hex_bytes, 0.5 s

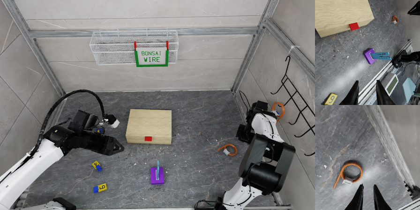R 415 778 436, 18 98 13, 87 -9 -49, 19. L -163 667 345, 65 74 17, 73 -54 -42, 29. Camera 885, -1 76 65, 100 1 0

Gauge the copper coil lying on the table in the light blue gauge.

77180C88A8B2761747CD5800800800800800800AFA
